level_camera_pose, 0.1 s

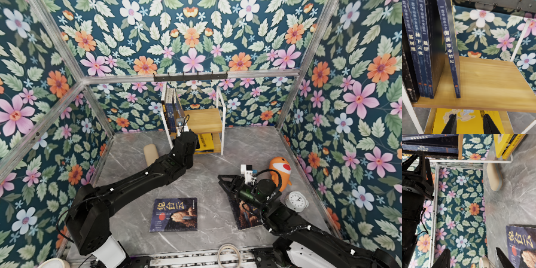R 73 617 342, -81 12 57, 15 99 0, 42. L -70 520 525, -4 19 98, 99 -14 7, 26. Camera 821, -1 71 70, 100 2 0
R518654336419512557515599500042 L482630381496519598599486507026

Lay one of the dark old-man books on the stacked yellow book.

R521658333415524546527596500042 L485634375500532595597479507026
